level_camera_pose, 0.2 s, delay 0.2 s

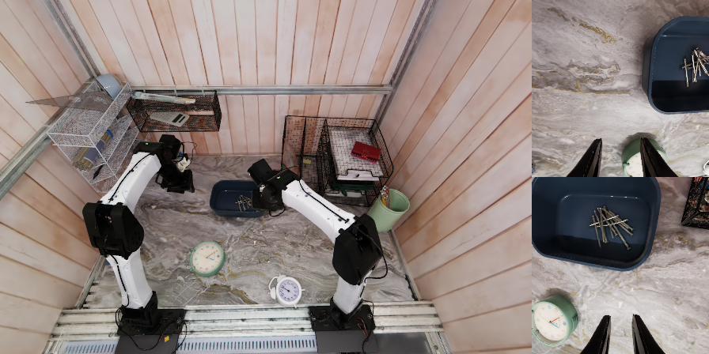R -18 714 451, -23 92 30, 97 21 10, 19. L -304 715 523, 16 98 13, 99 -16 -2, 35. Camera 882, 0 77 63, 100 1 0
R496679363477592530597521510019 L424679381516598513599484498035

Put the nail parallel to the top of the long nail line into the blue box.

R496679363477592530597521510020 L424680380517598511599483497035
